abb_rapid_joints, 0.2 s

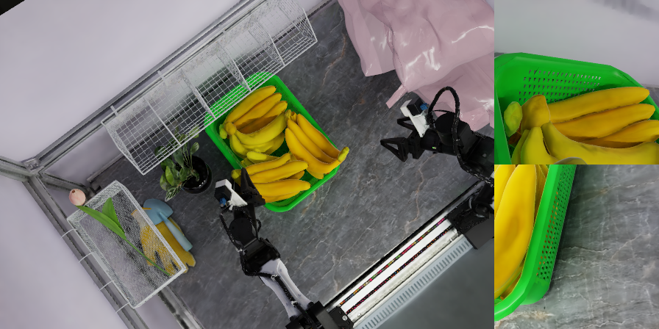R joints 16 64 48 -22 -11 21, 324 -184 203, 70 40 -59, 17 -90 -41, 91. L joints -3 99 54 32 28 -20, 489 206 195, 84 -50 -22, -38 -81 45, 27. Camera 336 292 1587, 12 -9 -99, -62 -78 0
T_ROB_R: MoveAbsJ [15.5,63.5,47.6,-21.7,-11.5,21.2], vmax, fine, tool0;
T_ROB_R: g_MoveTo 91.0;
T_ROB_L: MoveAbsJ [-2.5,99.1,53.7,32.1,27.9,-20.1], vmax, fine, tool0;
T_ROB_L: g_MoveTo 26.9;

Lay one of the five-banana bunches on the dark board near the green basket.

T_ROB_L: MoveAbsJ [-2.4,96.8,55.8,27.6,28.2,-20.2], vmax, fine, tool0;
T_ROB_L: g_MoveTo 0.0;
